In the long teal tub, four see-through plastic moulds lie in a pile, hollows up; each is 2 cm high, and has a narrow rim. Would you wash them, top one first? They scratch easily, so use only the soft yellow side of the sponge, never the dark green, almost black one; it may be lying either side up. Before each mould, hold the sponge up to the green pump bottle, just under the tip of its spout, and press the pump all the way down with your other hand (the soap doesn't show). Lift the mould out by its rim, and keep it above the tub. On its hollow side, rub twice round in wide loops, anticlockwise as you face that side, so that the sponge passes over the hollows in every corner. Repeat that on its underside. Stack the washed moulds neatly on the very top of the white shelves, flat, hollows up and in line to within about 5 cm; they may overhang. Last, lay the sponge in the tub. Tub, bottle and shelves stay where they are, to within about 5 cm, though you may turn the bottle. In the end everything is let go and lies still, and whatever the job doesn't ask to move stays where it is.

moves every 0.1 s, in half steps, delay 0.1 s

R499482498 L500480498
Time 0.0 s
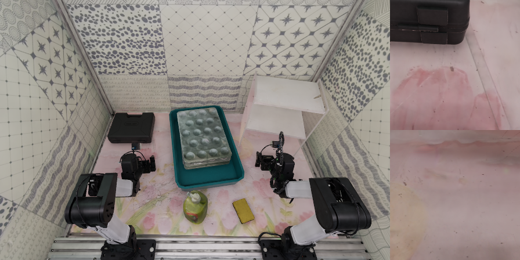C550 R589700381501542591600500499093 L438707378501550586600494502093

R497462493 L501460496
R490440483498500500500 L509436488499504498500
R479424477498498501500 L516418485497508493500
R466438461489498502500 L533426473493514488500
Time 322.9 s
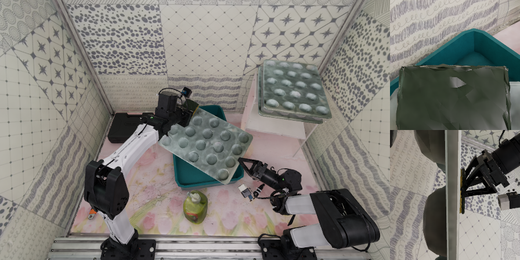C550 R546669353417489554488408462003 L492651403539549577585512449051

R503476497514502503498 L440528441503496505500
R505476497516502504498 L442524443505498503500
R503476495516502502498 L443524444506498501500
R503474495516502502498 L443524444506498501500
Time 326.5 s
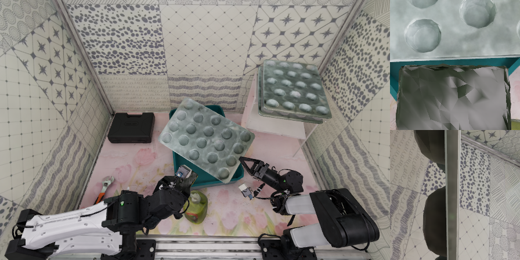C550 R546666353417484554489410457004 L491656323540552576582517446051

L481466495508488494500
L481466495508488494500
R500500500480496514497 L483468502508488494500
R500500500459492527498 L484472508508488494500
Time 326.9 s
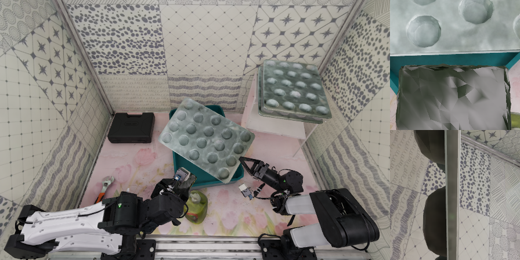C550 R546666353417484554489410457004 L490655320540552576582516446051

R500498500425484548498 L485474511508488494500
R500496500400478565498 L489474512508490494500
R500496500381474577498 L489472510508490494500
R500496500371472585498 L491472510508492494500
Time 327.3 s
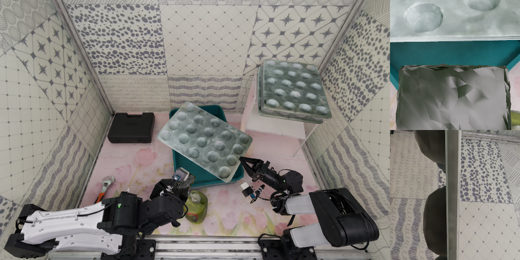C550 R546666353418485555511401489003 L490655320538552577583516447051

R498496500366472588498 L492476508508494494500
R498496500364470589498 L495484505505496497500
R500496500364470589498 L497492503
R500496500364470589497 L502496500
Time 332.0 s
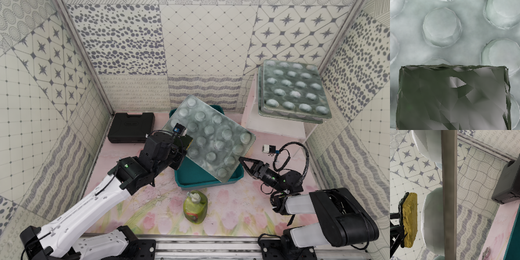C550 R546665352417484553509591541004 L487646356534553578586516451051

L512472589507512497500
L508474586507512497500
L502484589507510497500
L498490588509510498500
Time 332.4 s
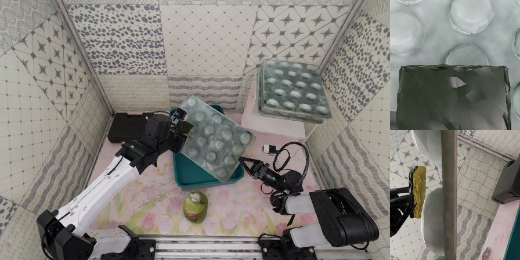C550 R546665352417484553509591541004 L487644370535554577585516450051

L497492583508510500500
L488510575508510500500
L480522569509508498500
L482518549509508498500
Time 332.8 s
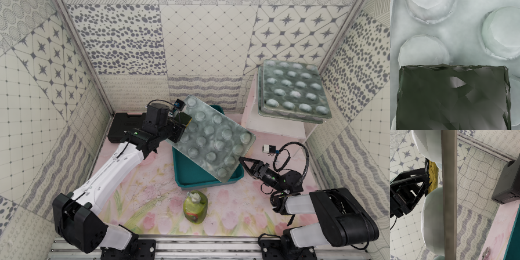C550 R546665352417484553509591541004 L485646382536555576584516449051

L484528541507506497500
L485540536504508499500
L470550507504506499500
L456552477
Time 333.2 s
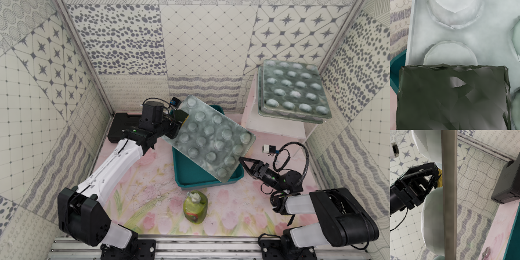C550 R546666353417485553509591540003 L482649388538552577584516448051

R500492498 L448552451
R501484496508500500498 L465542430
R501482496510500500498 L487538423
R501484496510500500498 L503528445
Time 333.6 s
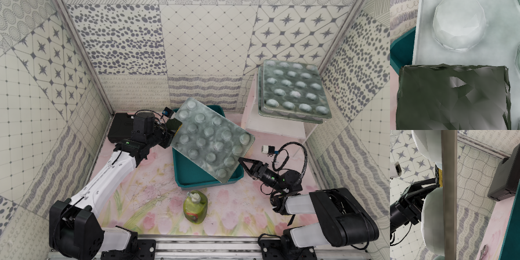C550 R546667353417487554510592538003 L475656380538552577584516448051

R501484496508500502498 L527524455
R501486496508498502498 L550522462
R501488496506498501498 L566526456
R499488496506498501498 L543522467
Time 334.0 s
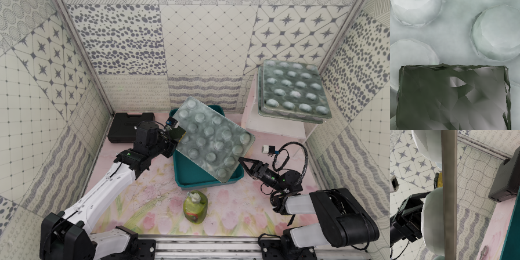C550 R546667353417486554510592539003 L481658372540551576582517445051

R499488496506498501498 L536522469500492500500
R499488496506498501498 L541522466500490500500
R499488496506498501498 L555524458500492500500
R499488496 L540524468498494501500
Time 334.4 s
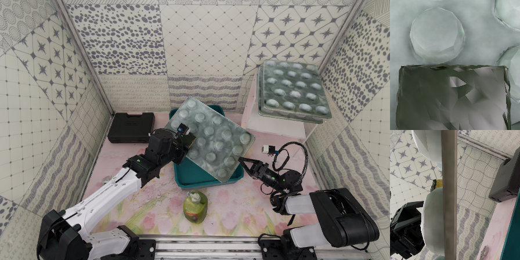C550 R546666353417486554510592539003 L492659365541551576581517444051

R500490498 L531524472500490502500
R500492498 L536528469500488502500
R500494498 L553532459500490502500
R500494498 L540532470498492501500
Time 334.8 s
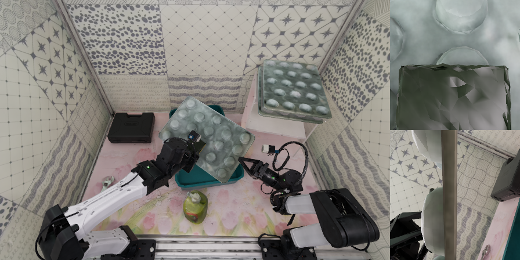C550 R546666352416485552509591540003 L501660358542551575581517443051

R502496499 L535532475500488502500
R502496499 L540532470500488502500
R500496498 L553536459500490502500
R500496498 L538532470497492503500
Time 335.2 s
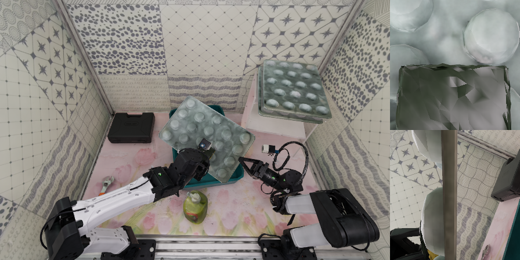C550 R546666352416485552509591540003 L510662351542550576581517444051

R500496498 L536530471497492503500
R500496498 L543530467497492503500
R499494498 L558534454499494504500
R500494498 L540532468499494506500
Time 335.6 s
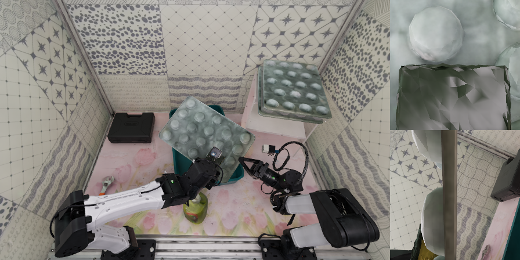C550 R546666353416485553509591540003 L519664344542550576582516444051

R500494498 L536520494499492506500
R500494498 L544510514499492506500
R500494498 L553498537499494506500
R500494498 L549494553499494506500
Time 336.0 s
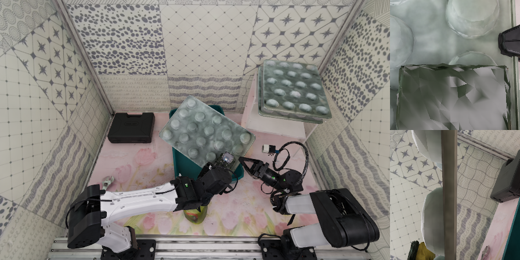C550 R546666353417485553509591540003 L529664342541550576582516445051

R500494498 L537492560499496506500
R499494496 L535488568499498506500
R499494498 L537488570498498508500
R499494498 L538492564498500508500
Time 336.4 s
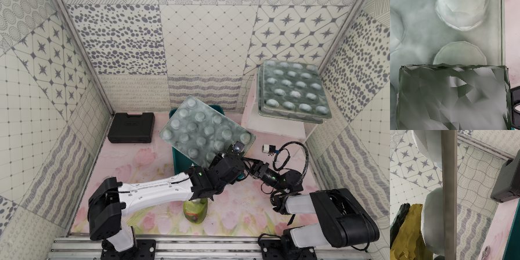C550 R546666353417485553509591540004 L538659351540549577584515447051

R500496498 L539494563498502510500
R500496498 L538496564498502510500
R500496498 L530500554498502510500
R500494498 L529502552498502510500
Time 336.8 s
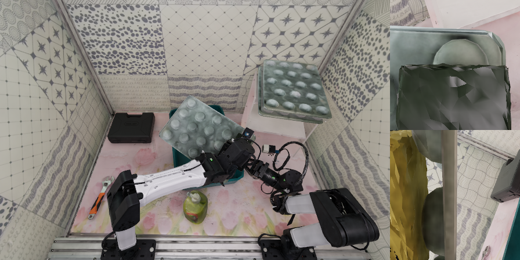C550 R546666353417485553509591540004 L546654361540548578584515448051

R500494498 L529502552496502509500
R500494498 L516500563498502510500
R500494498 L495500567498502510500
R500494498 L458508564497502512500
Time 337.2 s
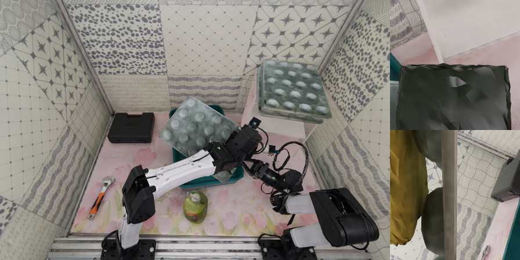C550 R546666353416485553509591540004 L551650368540548578584515447051

R500494498 L436510561496502509500
R500494498 L422514560496502509500
R501488496508502500497 L432512544498500510500
R501484496510502500497 L426506542500500508500
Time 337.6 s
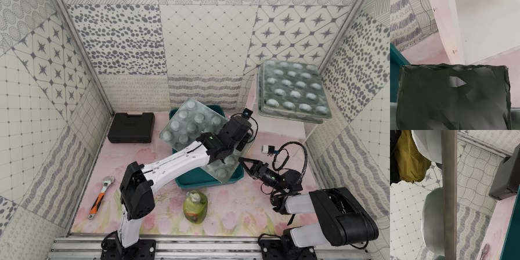C550 R546667353416487553509592537004 L544649377540550577583515447051

R501484496510502500497 L426506542500502508500
R503484497510502500498 L417502546501504506500
R502482499510502500498 L428502543501502506500
R500482498510502500497 L430500543
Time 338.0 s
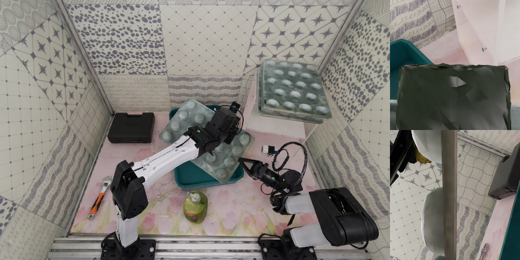C550 R546667353416487553509592537004 L534648384539551577584515447051

R500484498510502500498 L433502542501502506500
R500488498508500500498 L423504550501502506500
R500488498506500501498 L428508543501500506500
R499488496506498501498 L428506543501502506500
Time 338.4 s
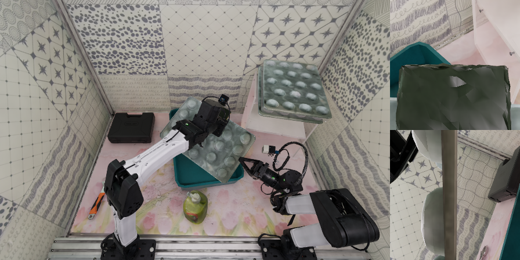C550 R546667353417486554510592538003 L525646391540550577584515447051

R499488496508498502498 L430506543499504506500
R499488496508500502498 L422502553499502506500
R499486496508498502498 L434502544501502506500
R499484496510500502498 L434498544501502506500
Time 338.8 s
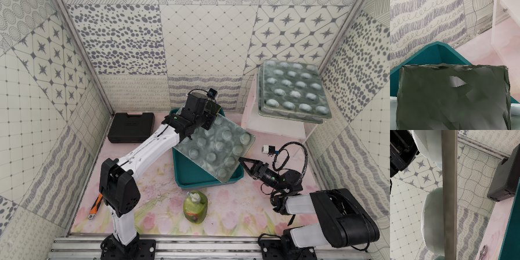C550 R546667353417487554510592537003 L514645398539550577584515448051

R499484496508500502498 L440498543499504506500
R499484496508498502498 L430496553499504506500
R501486496508500502498 L444502544499504506500
R500490498 L441522523497506505500
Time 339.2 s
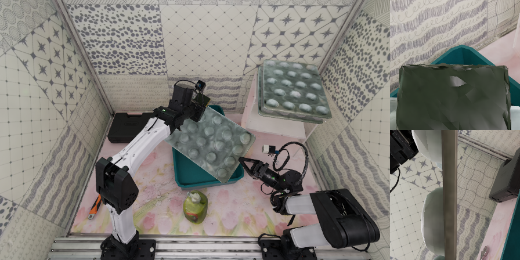C550 R546666353417486554510591539003 L503641405538549579585516449051

R500492498 L438536502495508505500
R500492498 L448536496495506505500
R500488498506500501498 L440536474497502505500
R500484498510500502498 L445534454
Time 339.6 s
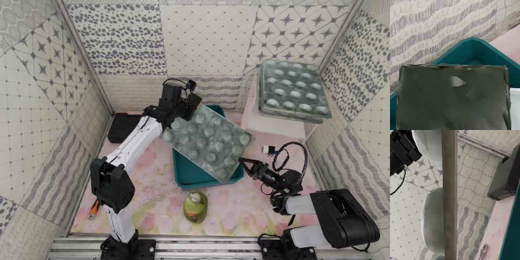C550 R546667353417487554510592537003 L496643406539551577584515448051

R502484499510500502498 L441540437
R502482499510500500498 L437538436
R502480499512500501498 L440534441
R502480499512500501498 L442534441
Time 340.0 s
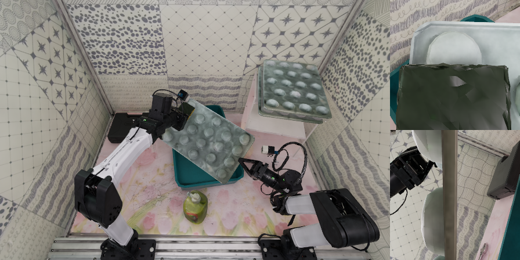C550 R546668353416487553510593537003 L487649396538553576584515448051

R500480498512500501498 L444534442
R500480498512500501498 L444534440
R500480498512500501498 L444534440
R500482498510502502498 L467536433
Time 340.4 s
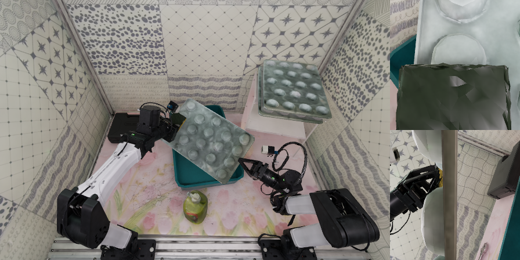C550 R546667353416487553510592537003 L478654386537552577584516448051

R500482498510500502498 L490536430
R502482499510502502498 L503530445502506500500
R502484499510502502498 L520524459
R500484498508500502498 L529520472
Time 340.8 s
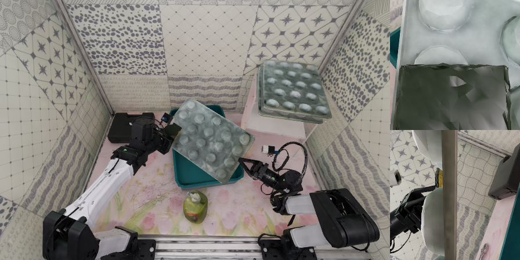C550 R546667352416487553509592538003 L475657376538552577584516447051

R502486499508502502498 L535520475
R502486499508500502498 L525518479
R500486498508500502498 L516518483
R500488498508500502498 L511516486
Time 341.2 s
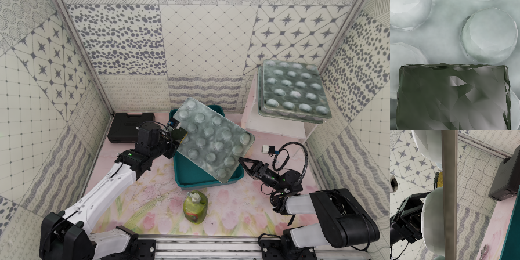C550 R546667353417486553510592538003 L481658372540551576582516445051

R499488496508500502498 L509518488
R500488498508500502498 L509518488
R500488498508500502498 L509516488
R501486496508500502498 L510516486
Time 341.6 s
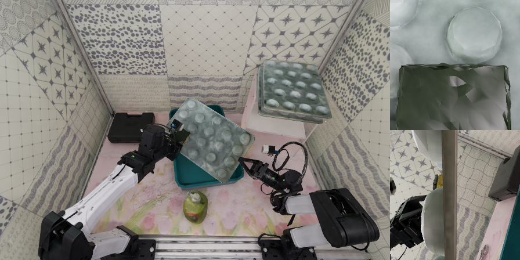C550 R546667353417486553510592538003 L484659370540551576582517446051

R501486496508500502498 L504514491
R501484496508500502498 L499512494
R501484496508500502498 L497512497
R501486496508500502498 L497510497
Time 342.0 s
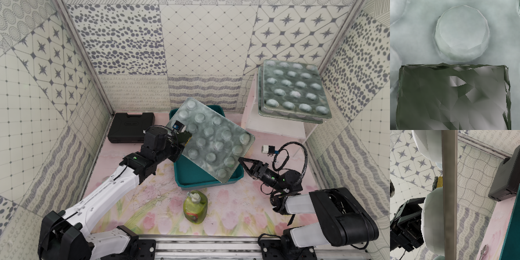C550 R546667353417486553510592538003 L486659369540552576582516446051

R501486496508500502498 L497510497
R501486496508500502498 L497510497
R501486496508500502498 L497510497
R501486496508500500498 L496508499
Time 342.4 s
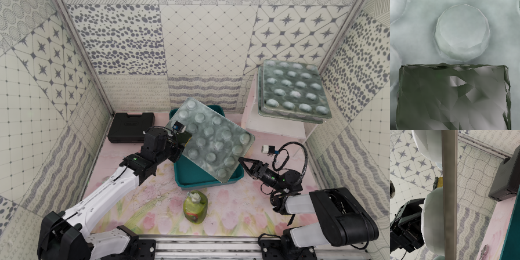C550 R546667353417486553509592538003 L485659369540551576583516446051

R501486496508500500498 L496508499
R501486496508500500498 L496506499
R499486496508500500498 L498506500
R499486496508500500498 L498506500
R501488496506500499498 L498506500
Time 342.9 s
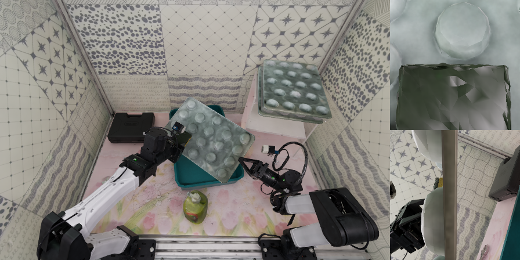C550 R546667353417486553509592538003 L485660369540551577583516446051

R501488496506500501498 L498506500
R500490498 L498506500
R499490498 L498508500
R500490498 L498508500
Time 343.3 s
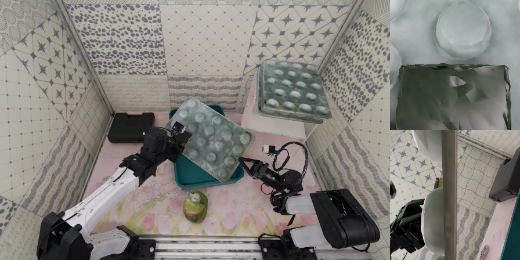C550 R546666353417486553510592539003 L485660369540550577583517447051

R499490498 L498508500
R500490498 L498508500
R500490498 L499508498
R500490498 L500508498
R499490496506500501498 L499506498
R499490496506500501498 L498506500
R500490498506500501498 L498506500
R500490498506500501498 L500504498
R500490498506500501498 L500504498
R500490498506500501498 L525508483
R500488498508500502498 L549512466
R500488498508500502498 L571514453
R501484496510500502498 L556510462
R499480494512500501498 L551506467
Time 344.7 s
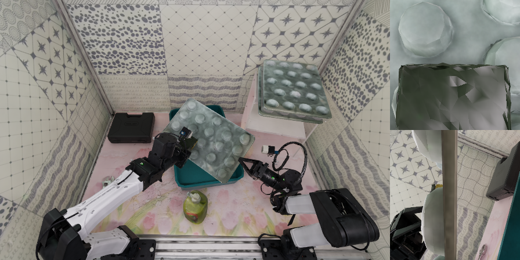C550 R546668353417488554510593537003 L493662363539552576582518445051

R499480494512500501498 L553506465501494496500
R501480494512500501498 L570508455
R499480494512500501498 L559508467
R499480494512500501498 L554508470501496494500
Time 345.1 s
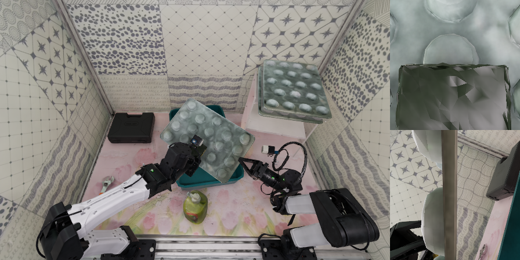C550 R546668353417488554510593536003 L502664356539552576581519445051

R499480494512500501498 L558508464501496494500
R499480494512500501498 L575508452499498494500
R499480494512500501498 L560508463
R499480494510500502498 L558508464
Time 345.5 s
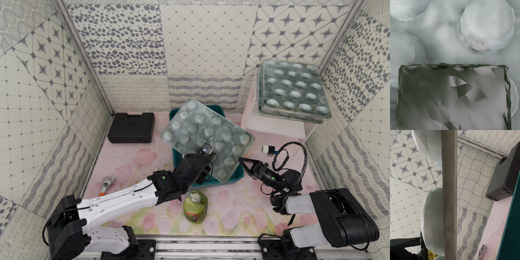C550 R546668353417488554511592537003 L510666350537551578582520447051

R499480494510498502498 L563506461
R499484494510498502498 L580510447497504495500
R499486496508498502498 L563512459497504497500
R499484496508498502498 L561504484
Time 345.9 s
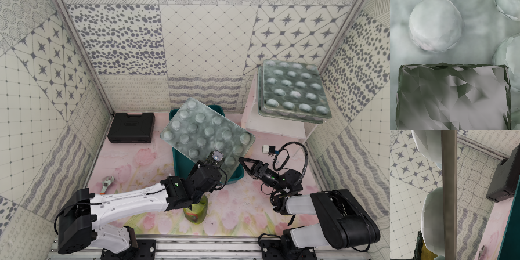C550 R546667353417487554511592538003 L519666344537550579583520449051

R499486496508498502498 L567496502495502497500
R499486496508498502498 L578482525495504497500
R497486493508496502498 L577476541495506497500
R498486491508496502498 L566474551495506497500
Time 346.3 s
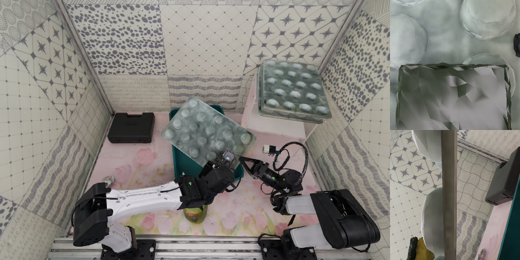C550 R547667354418487556511592537003 L528665345536550579584520449051

R498486491510496500498 L562472560497506497500
R498486491510496500498 L559470565
R498486491513496499498 L552472566
R496486491513496499498 L552470568
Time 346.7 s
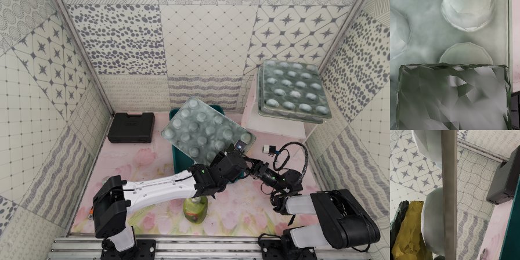C550 R547667354418487556510593536003 L538661353538551578583519447051

R497484493513498499498 L553470572
R499484494512498501498 L545474560
R499484496512500501498 L542476559
R501484496512500501498 L542478557
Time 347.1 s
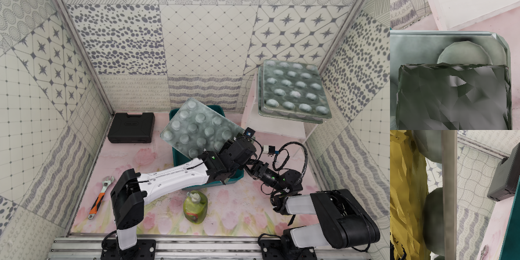C550 R546667353417488554509593536003 L545657362537551577583519447051

R502480499514502501498 L530470567
R502478499514502501498 L510468572
R502478499514504501497 L474476568
R504476499514504501497 L449474570
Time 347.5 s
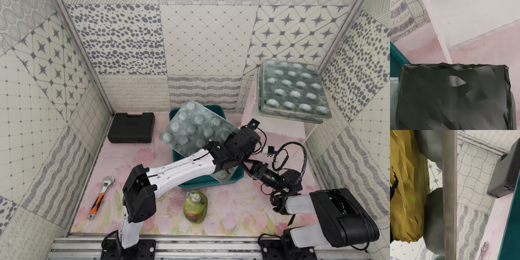C550 R546668353416488553509593535004 L549654369538552576582518446051

R504476499514504501497 L428476571
R504472499516504502497 L438474555
R503470497518504502497 L434474552
R503470497518504502497 L435476548
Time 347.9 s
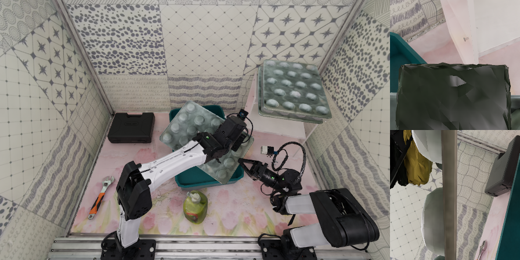C550 R546669353416489553510594534004 L540653378538553576583517447051

R505470497518504502497 L426472552
R505470497518504502498 L438470547505500497500
R505470497518504502498 L437470551505500497500
R505472497518502502498 L439474549504502499500
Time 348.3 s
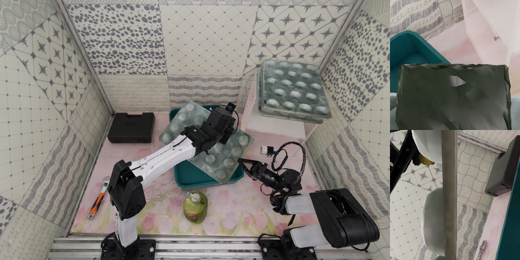C550 R546669353416489553510593534003 L531651385538553576583517447051

R503474497516502502498 L427472555504504499500
R503474497516500502498 L435472548506502499500
R503474495516500502498 L433472548506502499500
R501474494516500502498 L438472547506504499500
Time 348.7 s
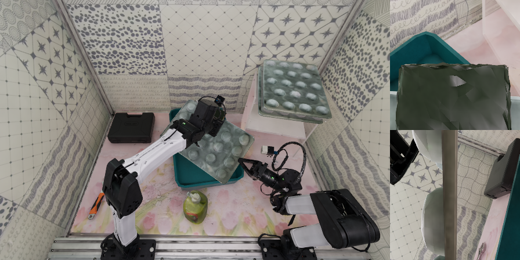C550 R546669353417489554510593534003 L521650392538553576583516447051

R501472494516500504498 L430468551504504499500
R501472494516500504498 L440466543506502499500
R501470494518500504498 L440462547506502499500
R501470494518500504498 L443460548507504497500
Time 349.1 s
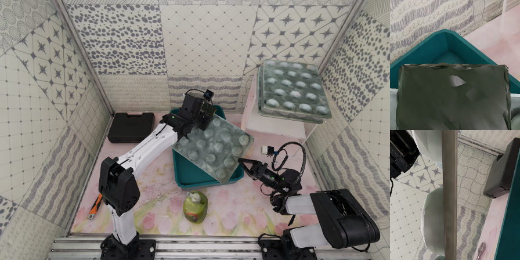C550 R546669353417490554511594534003 L511649399537555575584516448051

R501470494518500502498 L437454557509506496500
R501472494516500504498 L453464551509504496500
R501476494514500503498 L450478527507506497500
R501476494514500503498 L447488508507508497500
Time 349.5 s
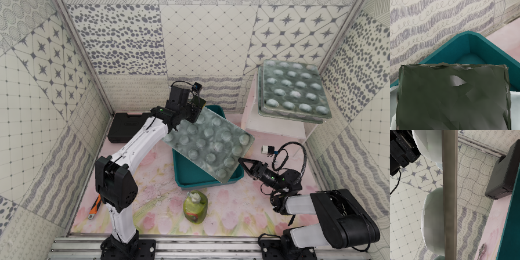C550 R546668353417489554510593535003 L500646406536554576584516449051

R501478494514500503498 L454488502507506497500
R501474494516500504498 L447490479509504498500
R501470494518500504498 L451490462511504496500
R503470497518502504498 L449496445511504496500
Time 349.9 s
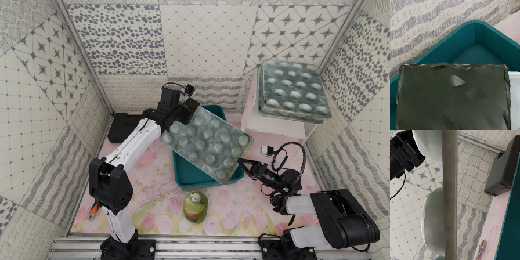C550 R546669353416490553510594534003 L494649405537555575584516447051

R504466499519504505498 L448498441509504496500
R504466499520504503498 L452498443511504496500
R504466499520504503498 L455496446511506496500
R504466499520504503498 L456496444511506496500
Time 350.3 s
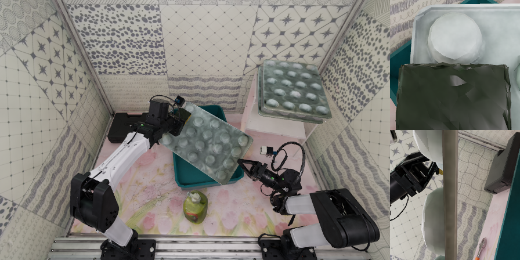C550 R546669353416490553510594533003 L483655393536556575584516448051

R503466497520502503498 L454498444511506496500
R503468497520502503498 L454498444514506495500
R501468494520500503498 L478500437514506495500
R501468494518500502498 L502500433513506497500
